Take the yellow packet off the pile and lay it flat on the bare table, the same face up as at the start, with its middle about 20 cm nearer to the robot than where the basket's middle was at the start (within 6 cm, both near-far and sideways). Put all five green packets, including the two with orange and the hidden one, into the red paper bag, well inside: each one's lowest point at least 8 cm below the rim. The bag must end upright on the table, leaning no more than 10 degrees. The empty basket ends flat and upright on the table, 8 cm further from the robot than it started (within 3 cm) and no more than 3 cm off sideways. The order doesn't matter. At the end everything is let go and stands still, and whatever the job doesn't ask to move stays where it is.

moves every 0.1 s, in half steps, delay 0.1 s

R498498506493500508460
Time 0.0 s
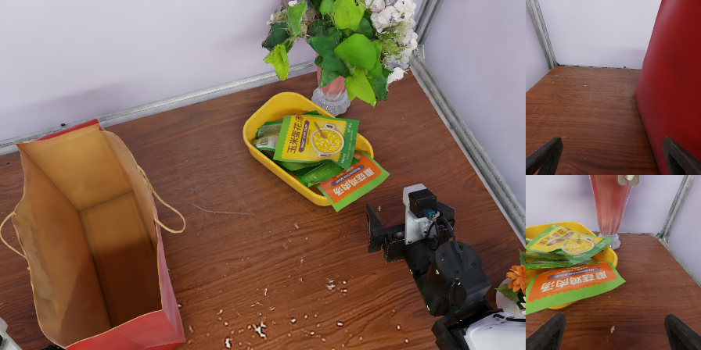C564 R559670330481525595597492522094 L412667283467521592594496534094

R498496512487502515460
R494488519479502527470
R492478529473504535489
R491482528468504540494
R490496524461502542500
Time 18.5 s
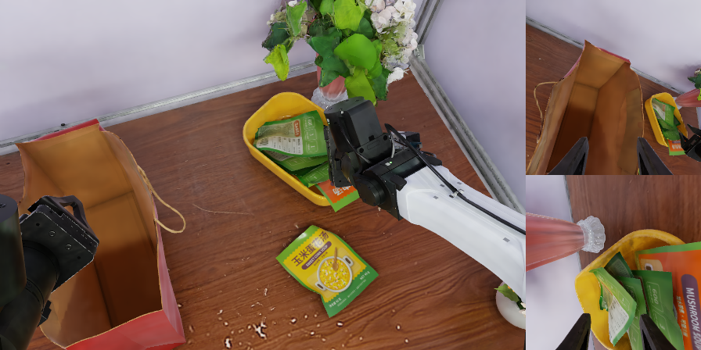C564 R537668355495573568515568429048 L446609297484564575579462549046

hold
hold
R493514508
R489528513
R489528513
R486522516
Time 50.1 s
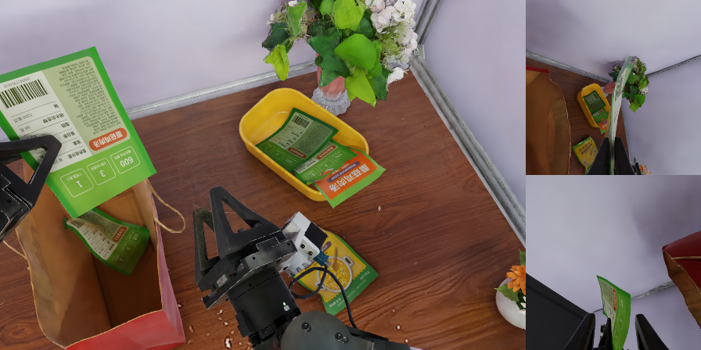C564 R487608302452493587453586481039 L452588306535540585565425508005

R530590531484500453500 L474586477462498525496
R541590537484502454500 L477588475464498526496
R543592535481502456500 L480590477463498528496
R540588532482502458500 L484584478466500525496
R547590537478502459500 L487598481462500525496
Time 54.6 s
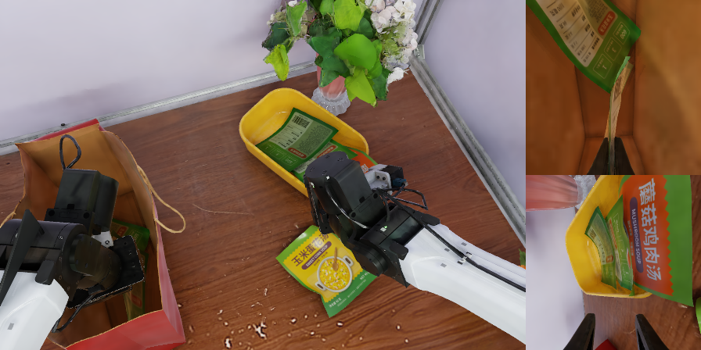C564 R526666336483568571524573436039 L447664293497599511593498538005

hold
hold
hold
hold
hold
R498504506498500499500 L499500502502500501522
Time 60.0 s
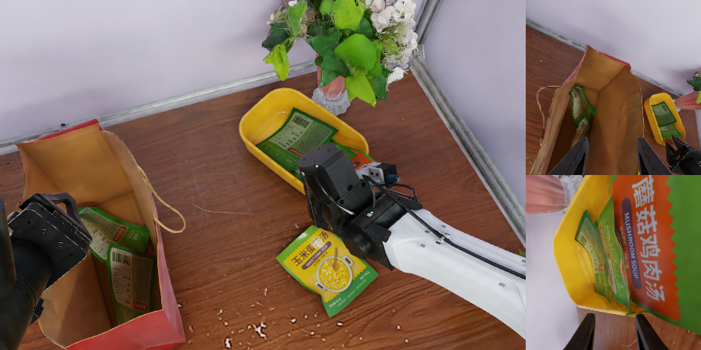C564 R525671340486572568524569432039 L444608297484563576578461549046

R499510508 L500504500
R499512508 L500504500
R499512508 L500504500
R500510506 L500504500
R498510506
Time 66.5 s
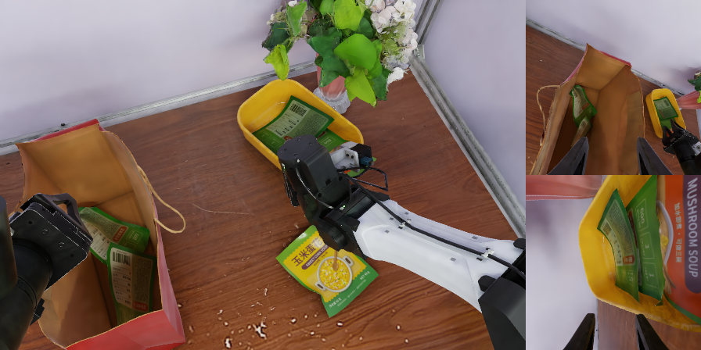C564 R515669352483557580521582446039 L444609297484564575578462549046

R497504497
R503508499
R504512499
R504514499
R506516500
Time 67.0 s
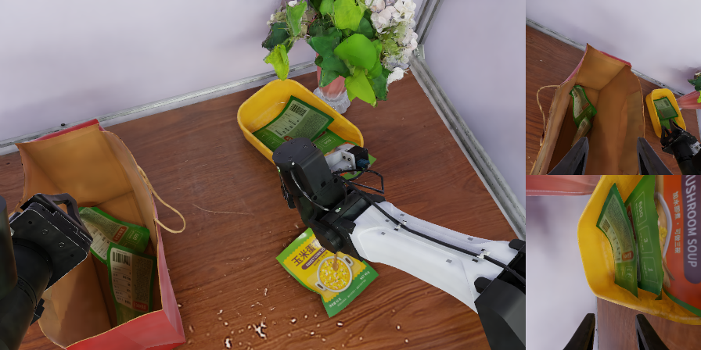C564 R514670351483558580521581446039 L444609297484564575578462549046

R506514500
R505512497
R507512498
R507512498
R504510499
R504508499
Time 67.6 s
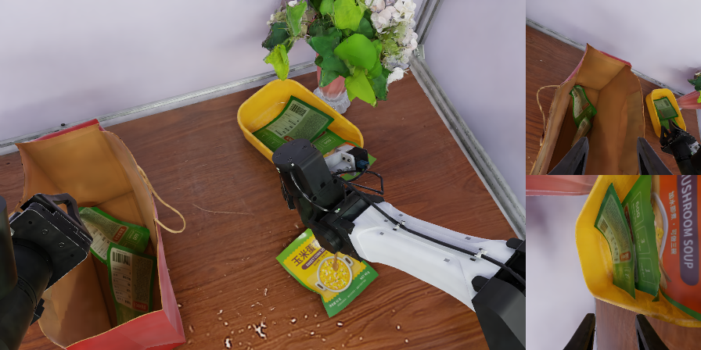C564 R514671351483558580521581445039 L444609297484564575578462549046

R504508499
R504506499
R503504499
hold
hold
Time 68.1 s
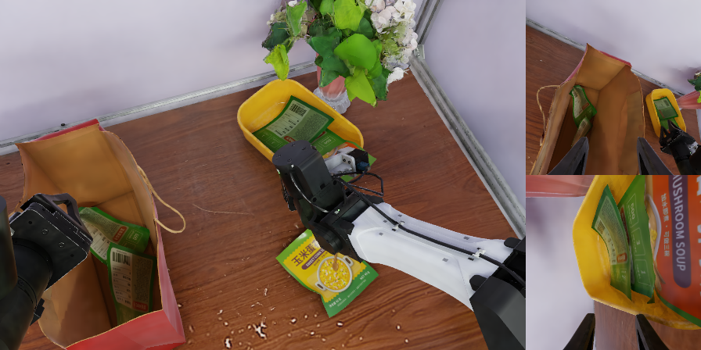C564 R515672351484558580521581445039 L444609297484564575578462549046

hold
R513478487
R525458475
R549448461506494500500
R566438454510486501500
R567440457514482503500
R562446466520476504500
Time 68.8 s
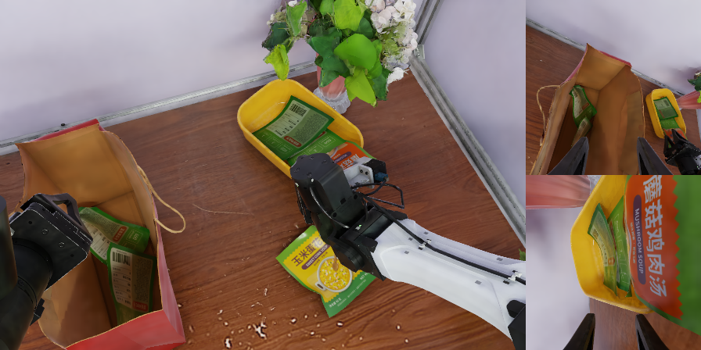C564 R523670343484559579524580445039 L444609297484564575578462549046

R557454468523470506500
R551460466523466506500
R549454468525462506500
R544448470529460508500
R537448470529460508500
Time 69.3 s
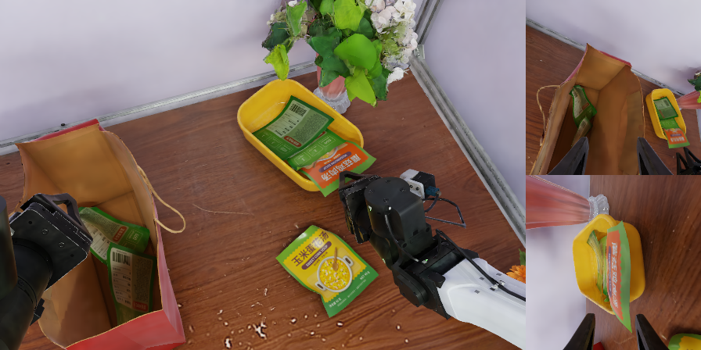C564 R540669336476554581529583453039 L444609297484564575578462549046

R515452480525466508500
R503464491523466506500
R498476499522468505500
R504486499522470505500
R502486501520476504500
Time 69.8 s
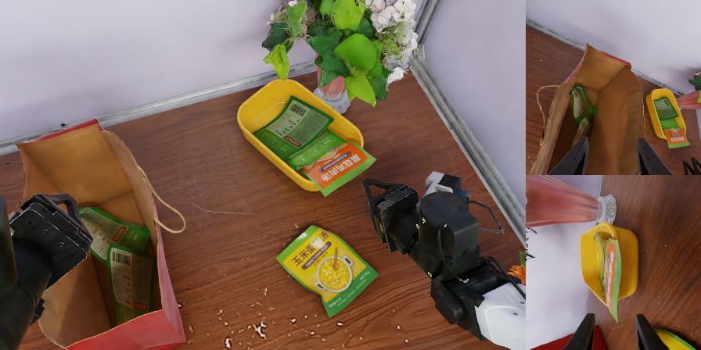C564 R549668333464546581533588464039 L444609297484564575578462549046

R488486504516478503500
R478482510513482504500
R477482513513486504500
R480482516511490504500
R480480516511490504500
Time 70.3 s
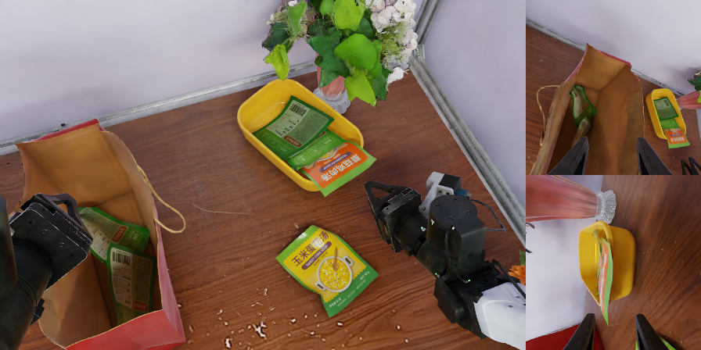C564 R549671333459544580534588468039 L444609297484564575578462549046

R479480518511490504500
R482472517513492504500
R484466516513492504500
R485460514513492504500
R485462512513492504500
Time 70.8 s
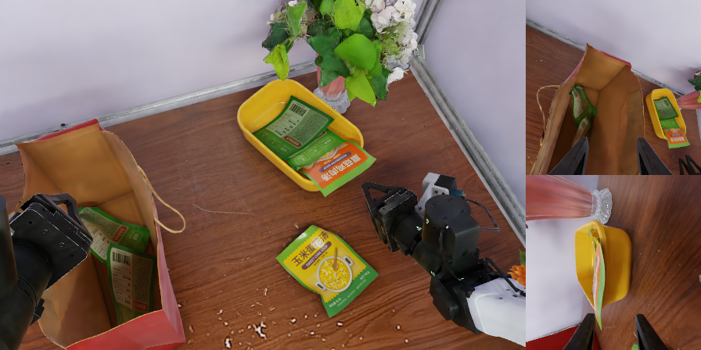C564 R549674334459545579534588468039 L444609297484564575578462549046

R485464512513492504500
R487464513513492504500
R488468511509494503500
R490478505508494503500
R496488501
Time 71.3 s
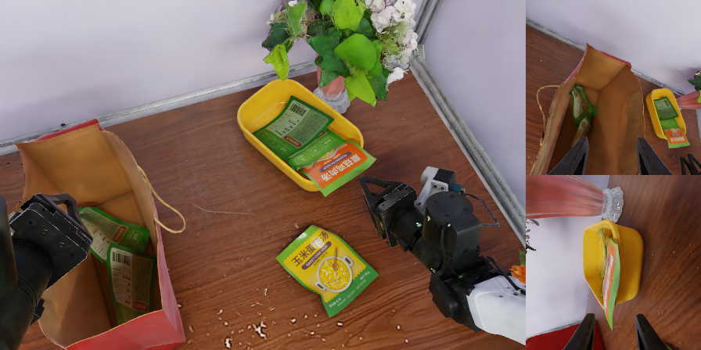C564 R547671336456541580534590473039 L444609297484564575578462549046

R499494497
hold
hold
hold
R502504520496496507500
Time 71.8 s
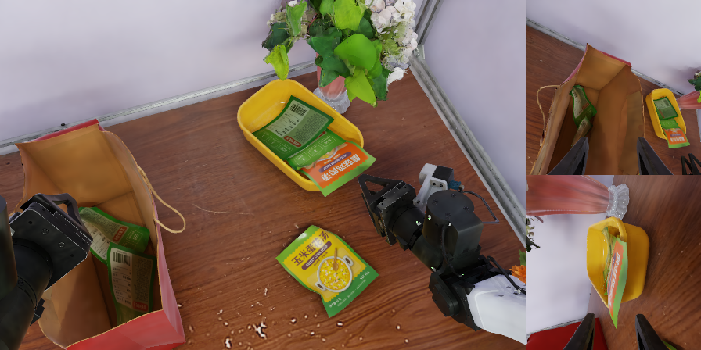C564 R546670336455539580534591475039 L444609297484564575578462549046

R502512539489490515500
R496516549485494520500
R484522543482500523500
R474524527487500519500
R472520527493500515500
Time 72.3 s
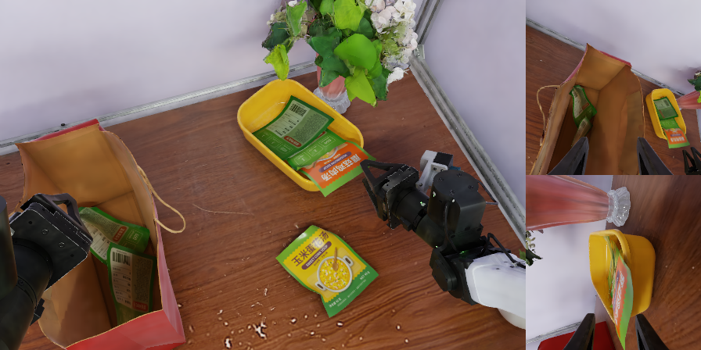C564 R548670343451539578528592472039 L444609297484564575578462549046

R472514527499500510500
R473508529501500509500
R480504521502500507500
R489506513
R493512508501502504486
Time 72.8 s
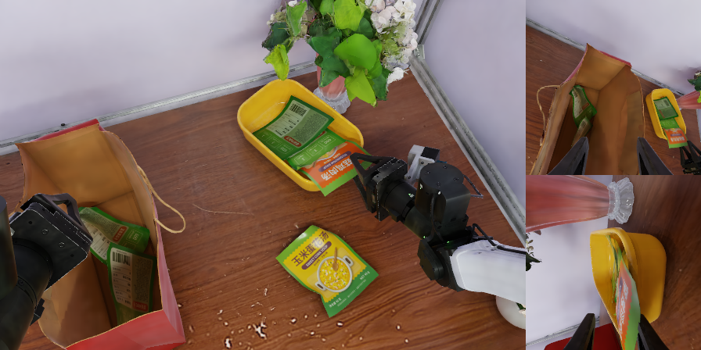C564 R544672347449537578522593471039 L444609297484564575578462549046

R494516506501502504486
R494518504504500508476
R496518501506500508484
R499518496508500509482
R501518492508500509489
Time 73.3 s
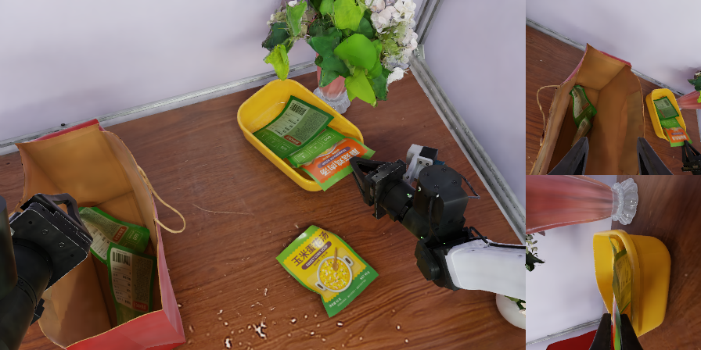C564 R543673349448532579520595475007 L444609297484564575578462549046

R512504477504500508500
R521490461499500504500
R528470446
R533452439499498504498
R527456452
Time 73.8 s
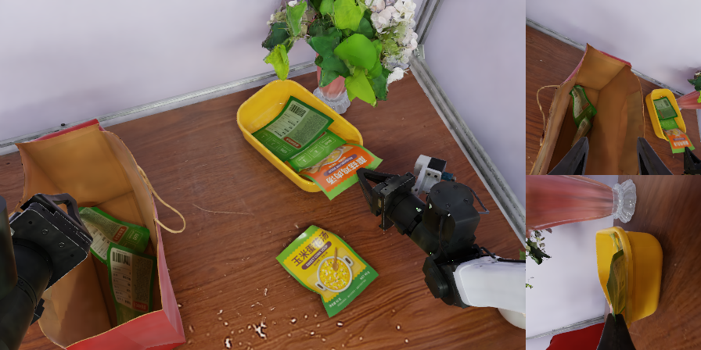C564 R546670343448529580518596477003 L444609297484564575578462549046

R520456458502498507498 L506494502503504492500
R511456460503498509498 L509490503505508485500
R508464465501498509498 L511488504506508483500
R487456470501498515498 L513480506509510478500
R466456476498498518498 L515472507511512474500
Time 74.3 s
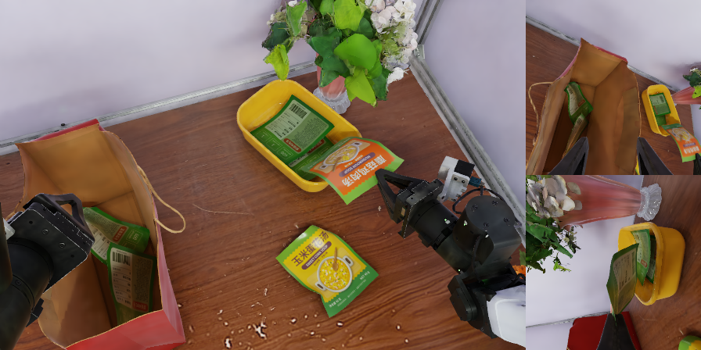C564 R550656335446519582513598486002 L446609298489565575578458547046

R452458473495498522498 L518466508515516469500
R464476482492500516498 L515466505513512475500
R465472491492504516498 L520460504515512475500
R460468495492506518498 L520456503517514474500
R442452491493504521498 L520452504518514470500
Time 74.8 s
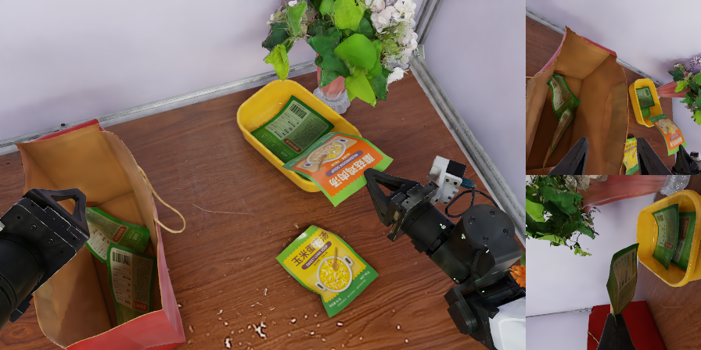C564 R542648331441512580505599488002 L447609299502564577575448542046

R455452496496504518498 L514452503517512474500
R460450499496508520498 L518452502517514474500
R456454500496508520498 L521450501518514472500
R442450496495506522498 L521446501520516471500
R456458498496506520498 L519450500519514475500
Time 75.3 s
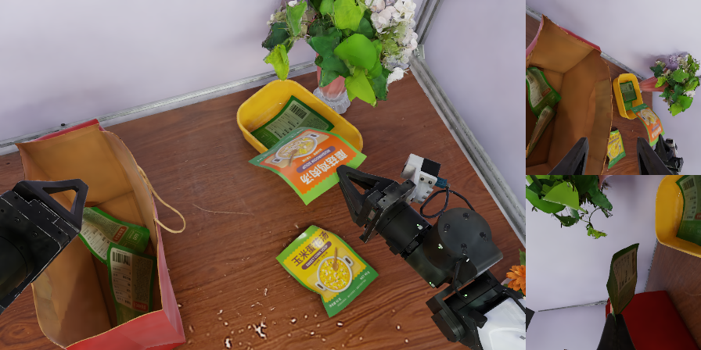C564 R529638327437506578494599488002 L450606301518559579568435534046

R458460501494508519498 L520452498519514475500
R453464501494508519498 L522450499518514472500
R437458498493506521498 L522446499518516470500
R451470503494506517498 L518448496518514477500
R451472503494506519498 L520450496519514475500
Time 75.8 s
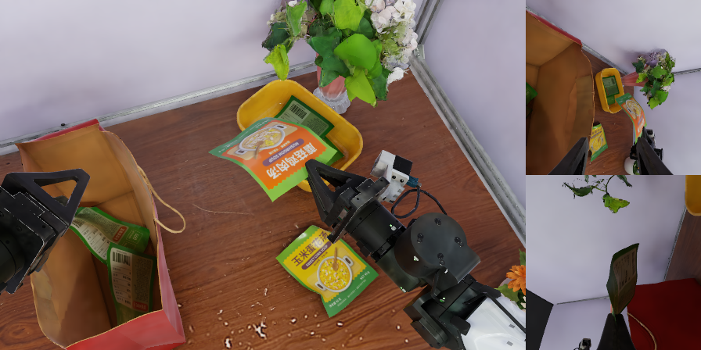C564 R516628324436498576483598488002 L452602302531552580559423526046

R447470501493508521498 L522452497517516474500
R434458497496506524498 L520446496518516470500
R448458499499506523498 L518446496519514475500
R449458500498506525498 L516450495518514478500
R446460499498506525498 L517450493517514480500
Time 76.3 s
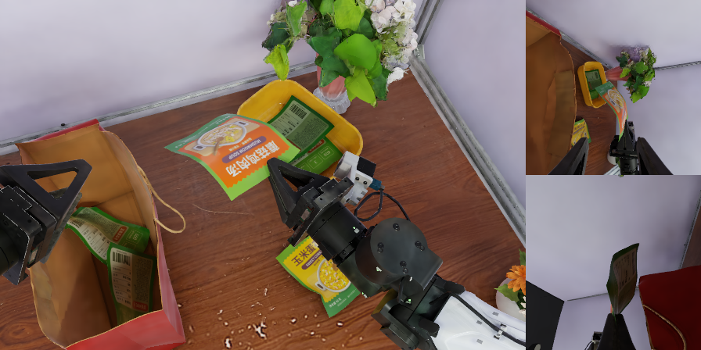C564 R504622321435492576473595487002 L455600303544543579548415520046

R429456493497504527498 L515448492518512478500
R442464496499504523498 L513454494516510482500
R446464497498504525498 L509460491515508488500
R446468497498504525498 L508460490513506494500
R441468495498504525498 L504462489512504496500
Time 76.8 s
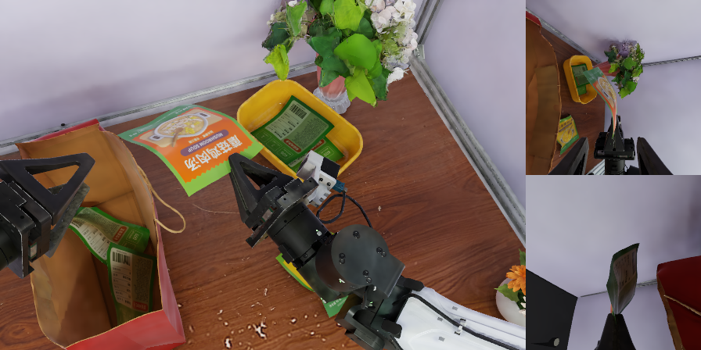C564 R491615319436484575462592487002 L457598304551536578541410515046

R443472494499502523498 L502464488511502497500
R465480499496504518498 L501466490511502497500
R472484501497504516498 L501468490511502499500
R474488502497504514498 L501476492509502499500
R470492501498502512498 L501488496
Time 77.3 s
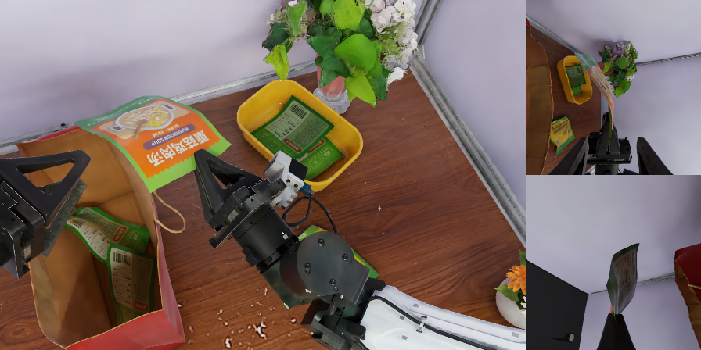C564 R482609317438477575453587488002 L457594303553532579540409511046

R471498499497500509498
R473498499495500509498 L499504502
R475498500495500509498 L499506502
R475498500497500508498 L499506502
R475502498497500508498 L499506502
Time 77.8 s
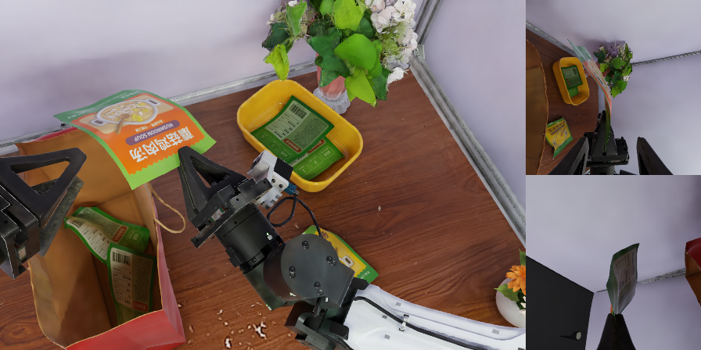C564 R478607316439473575448585488002 L457592303553530579539408509046

R477506499496502505498 L499506502
R481508500 L499506502
R487508502 L499506502
R490508505 L499506502
R490510505 L499506502
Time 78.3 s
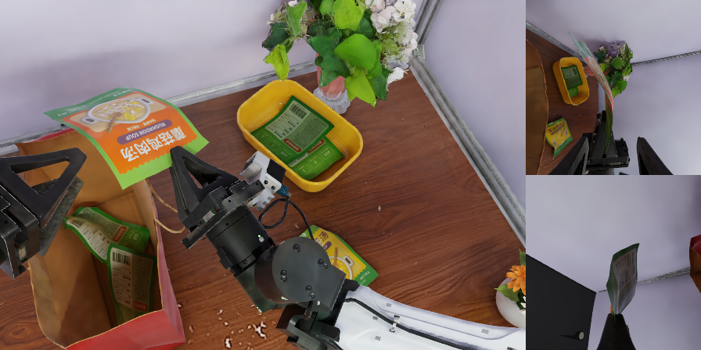C564 R477606316440472575447584488002 L457593303553530579539408509046

R489510503 L499504502
R491510503
R494508500
hold
hold
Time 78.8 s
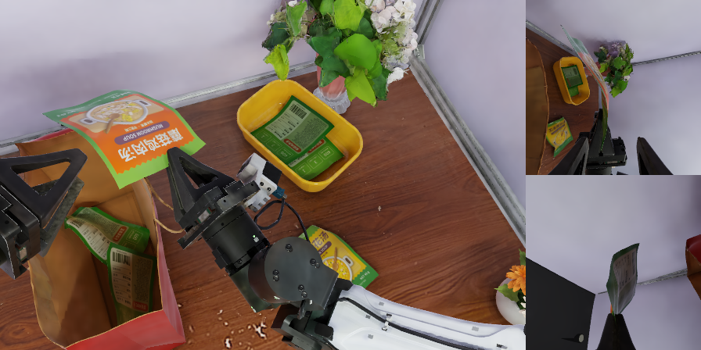C564 R475607317441473576446583487002 L457593303553530579539408509046

hold
hold
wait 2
L499508523493504496500
L496512545488510492500
L509518562488510492500
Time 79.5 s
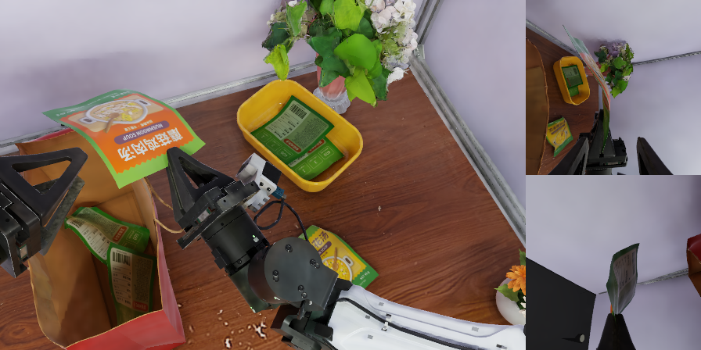C564 R475607316441473576446583487002 L457593304554531578539408510046

L523524563490510492500
L538520544494508494500
L543504535499506496500
L533490521505504497460
L516480514508500501460
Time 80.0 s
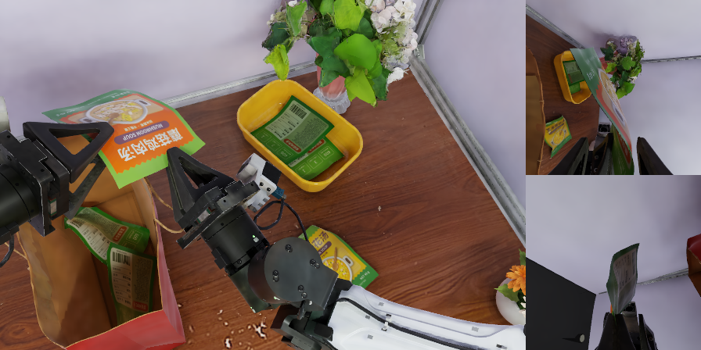C564 R475607316441473576446583487002 L459601315558536573536408517046

L505480510508498501476
R504492501 L502488507504498501493
R504494501 L503488505504498501494
R504494501 L504488506504498501494
R504494501501500503524 L503490505
R502496501501498503524 L503490505
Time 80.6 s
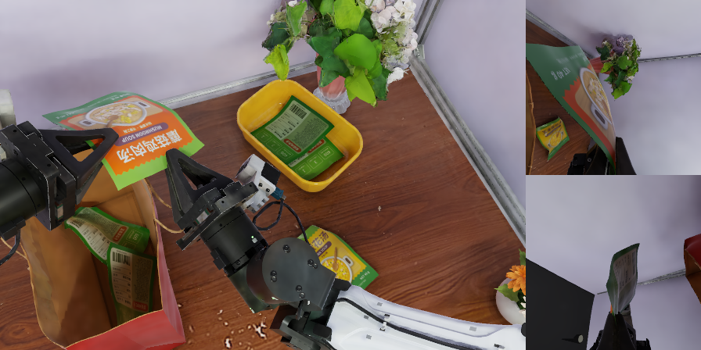C564 R475608316441473576446583487005 L461599316558534574536408514006

R502498501500498500517 L501494504
R500504500 L501494503
R496508499 L504494499
R496506499 L503496499
R516516478499500496505 L503496499
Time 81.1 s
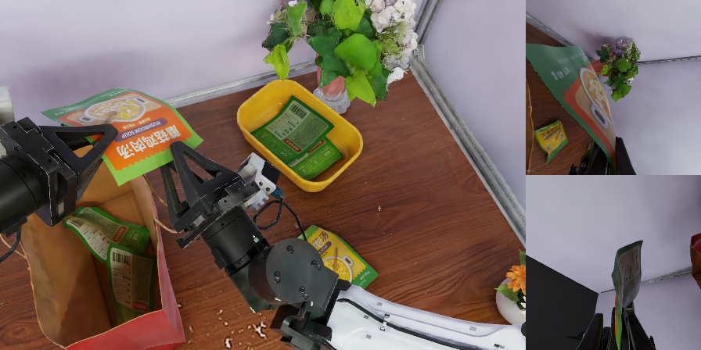C564 R475606316441471576444582488025 L461599317557534575536408514006

R533524456499500496505
R535524457
R549524461497502491515 L487500489499500508495
R563528470495504484515 L475500479499500516495
R564536477492506479508 L472502476497500520495
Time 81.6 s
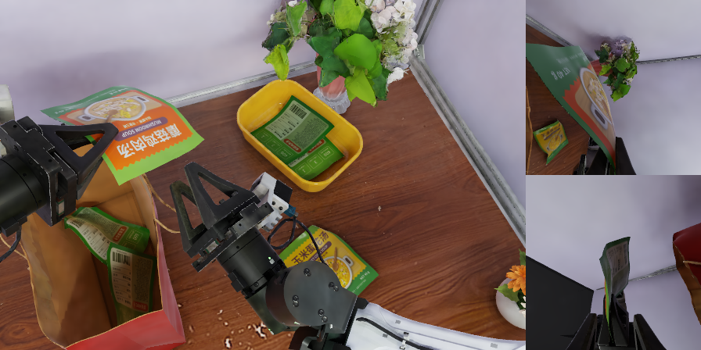C564 R479610311438475574447584485036 L461598317557533575536408514006

R556550496490504467500 L452510461496498532495
R550566515485504455500 L434518446492496542495
R549590523481502443500 L426530437489494551495
R551600525479502436500 L429536428487496557495
R548604520478500434500 L447556425481498557495
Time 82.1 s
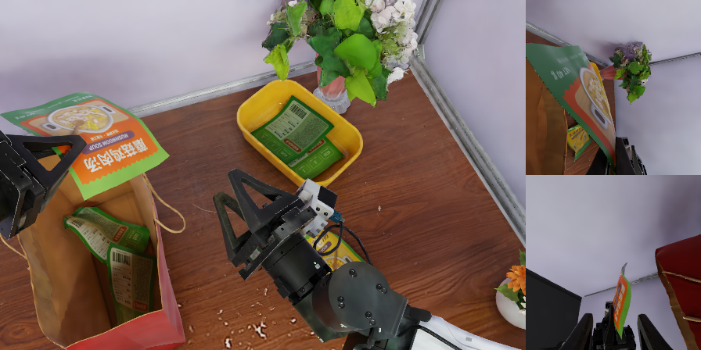C564 R491614309437487576459589481044 L453598313550543575552415513006

R547610518476498433500 L459570425475500555495
R545608517475496435500 L475586435471500549495
R544596515477496442500 L489600446469500542495
R537576508481496449500 L499604453467500535495
R536558506485496455500 L505604460468500532495
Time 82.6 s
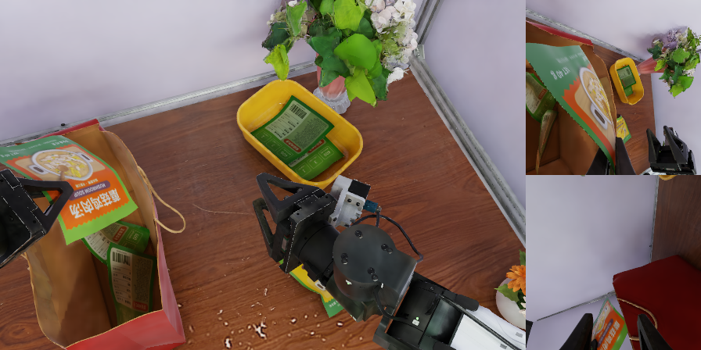C564 R501628314438519576490594469044 L447608304533563570574436522006

R537550508487498458500 L504598463469500530495
R540548511488498460500 L505600466470498528495
R532538506491498470500 L499572470476498522495
R532538504492498468500 L497576470474498521495
R534540507490498467500 L497584472472498520495
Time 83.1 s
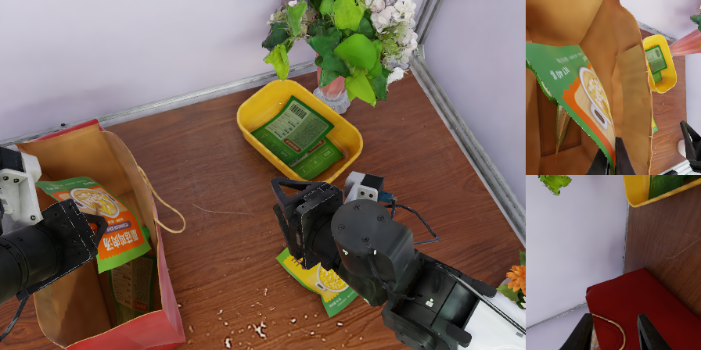C564 R507637316443539572511591460044 L451626301524578558583453529006

R538540513491500463500 L503610467466500520495
R532534511493500470500 L503598472469500517495
R537550510489498463500 L499598470470500515495
R546564515484498454500 L497596470470500513495
R539558515486500460500 L497580472475500511495
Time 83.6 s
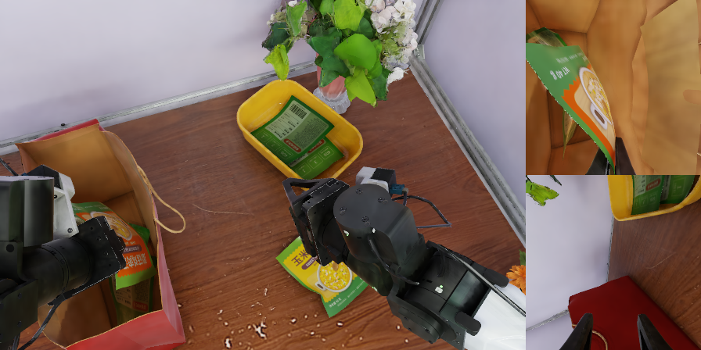C564 R513641318450552569527585455044 L453640298517587547587465534006

R544564513484500454500 L498588468473502506495
R551570511483498450500 L497594463472502501495
R543558510487498458500 L497580465475502500495
R553564513484500453500 L499576464475504498495
R557568513484498448500 L501570466476504496495
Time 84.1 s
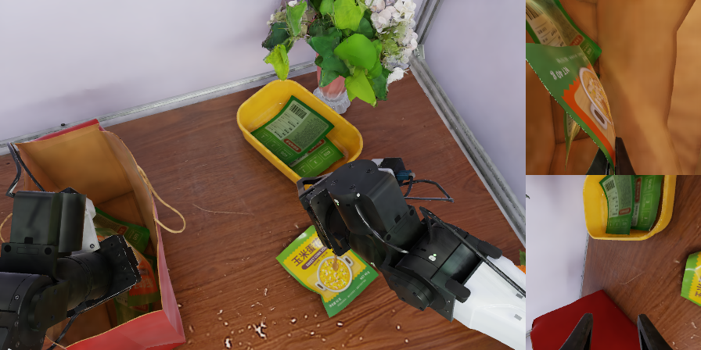C564 R520649322462567564544574449044 L454653294515592536588471537006

R565574520482500441500 L501556466480504496495
R575578521481500437500 L499544470482504498495
R579580522480500434500 L498530474485502499495
R580578525480500432500 L496524475487502500495
R575574540481500437500 L496524473487502500495
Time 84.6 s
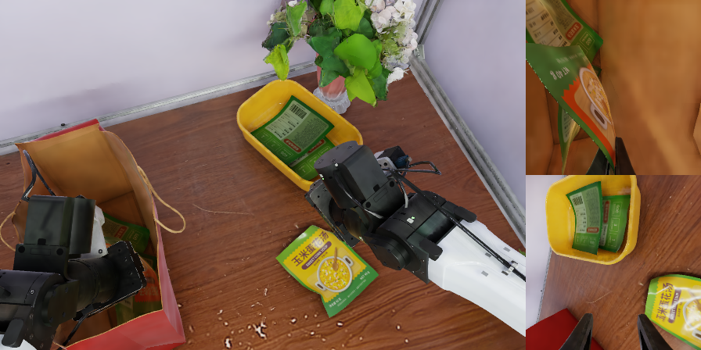C564 R528660326482582555563552443044 L454658293517593532588471537006

R568570550482500439500 L496524473487502500495
R556554542487500451500 L496522475487500500495
R539540540491500463500 L496514480490500499495
R530528537494500473500 L497510484492498499495
R522522543497500478500 L497508489
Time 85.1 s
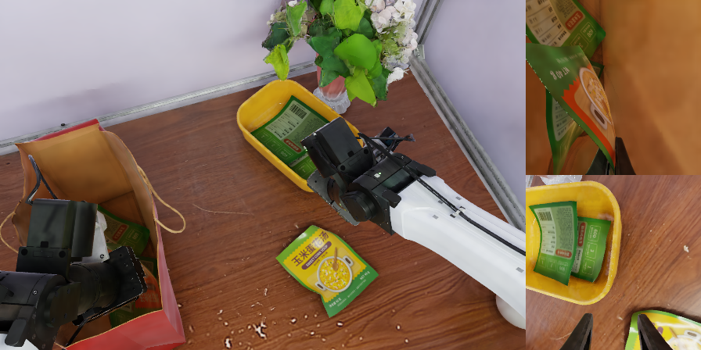C564 R534669336500588548573532440044 L454660291517594529589472537006

R523526537496502480500 L498504493
R525526521496502480500
R525524515496502482500
R523522514496502482500
R522520518497502484500
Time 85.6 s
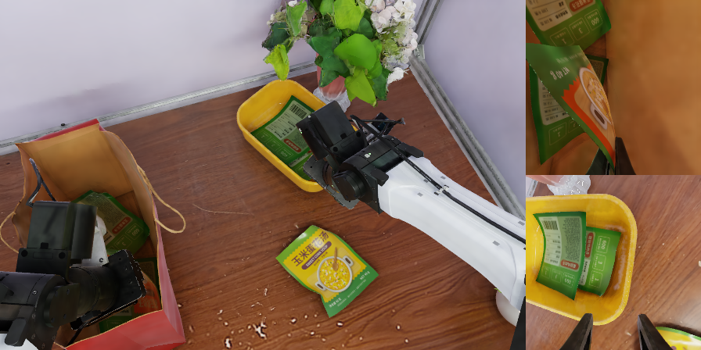C564 R533670342502588548574531441044 L454661290517595527589473538006

R522522518497504484500
R523524514495504484500
R520524515495502484500
R521522513495502484500
R522522505495502484500
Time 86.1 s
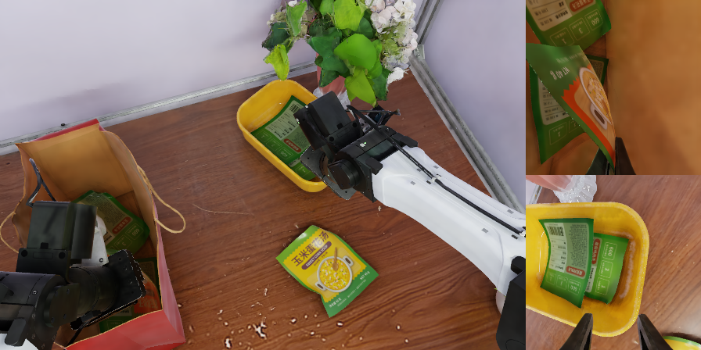C564 R532670347502588548574531441044 L454661290517595527588473538006

R523522499494502485500
R525522496494502485500
R525522496494504485500
R523522495494504485500
R523522495494504485500
R520520496496502486500
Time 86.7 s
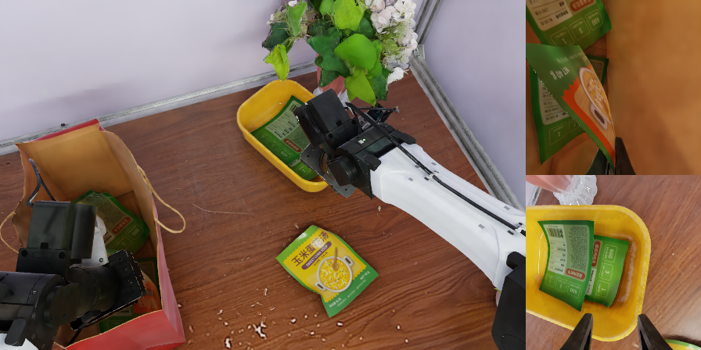C564 R533671347503588548575530441044 L454661290517595527588473538006

R515512499497502491500
R511504499500502494500
R506502500
hold
hold
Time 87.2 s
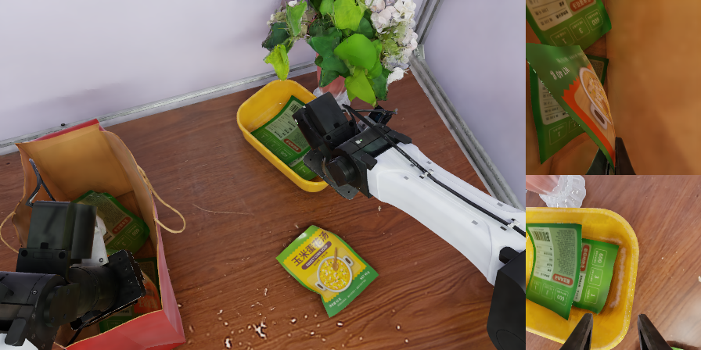C564 R535673347509588546575524439044 L454661290517595527588473538006

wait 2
R498510499
R498520499
R501536498
R501552498
R501554498
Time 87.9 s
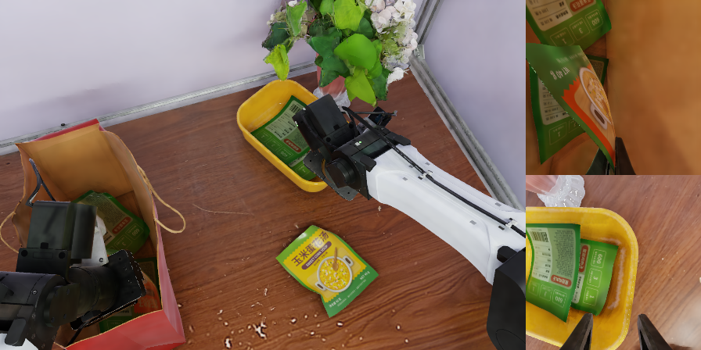C564 R536675347509588546575524439044 L454661290517595527588473538006

R497546501
R496526505503500503460 L499500502500502500521
R496512505503500503460 L499500502500500500521
R496506505503500503478 L499500502500500500516
R497506501501500503492
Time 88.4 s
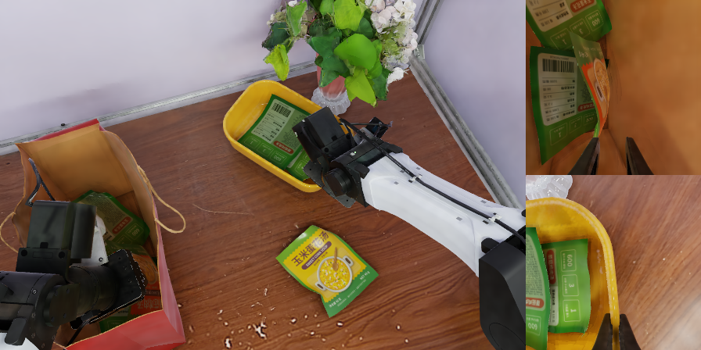C564 R536682347510589545576523439008 L454661290517595527588473538026

R496504501503500503493
R496504501503500503493
R485504489503504503493 L499470508507500504500
R476504477501508503493 L496442518515498507500
R482504479499508502493 L497446516515498507500
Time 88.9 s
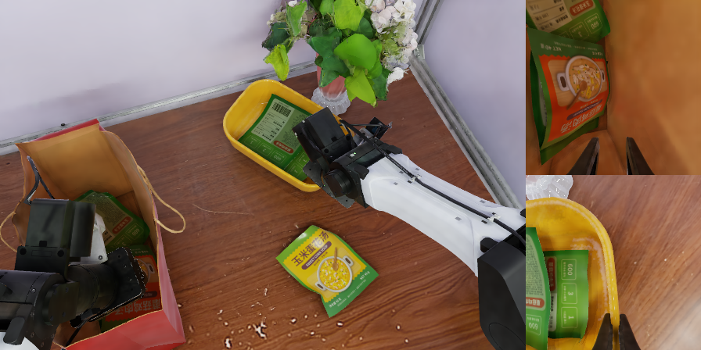C564 R536682347509588546575524439008 L454660291517595527588473538026

R472504470497510503493 L493438508516494508500
R466504461497512503493 L489432503518490510500
R462502456497514501493 L487406506525488513500
R470502463496510501493 L492416504522492509500
R470502463496512501493 L491410497527488509520
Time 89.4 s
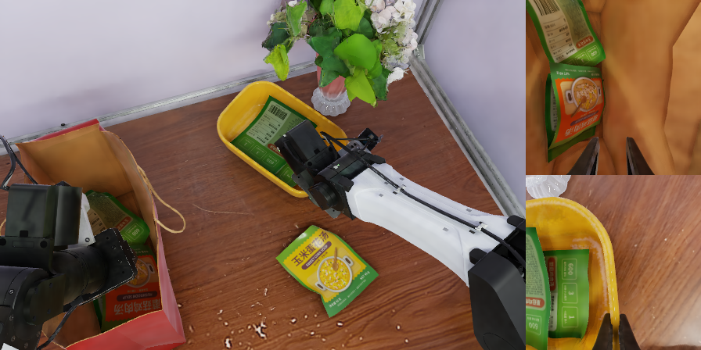C564 R531682342512587548571526435008 L452648297512591540588472539026

R468502462496516501493 L487410494527484509520
R466502461496516501493 L485412493527482509510
R458500454496516501493 L485398495533480509500
R458500450496518501493 L481394494535476509500
R466500455496518501493 L483406494533478509500
